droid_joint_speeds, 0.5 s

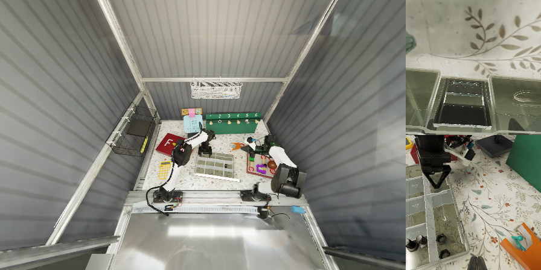R joints -18 78 50 -44 -61 -70, 288 -239 159, 39 79 -47, 89 -45 -1, 0. L joints -38 131 109 -80 10 -35, 292 39 37, -27 0 -96, -4 -100 1, 63. Camera -147 49 897, 61 1 -79, -1 -100 -2

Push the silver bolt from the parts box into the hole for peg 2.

[0.00, 0.00, 0.00, 0.00, 0.00, 0.00, 1.00, 0.00, 0.00, 0.01, -0.01, 0.00, 0.02, 0.77]
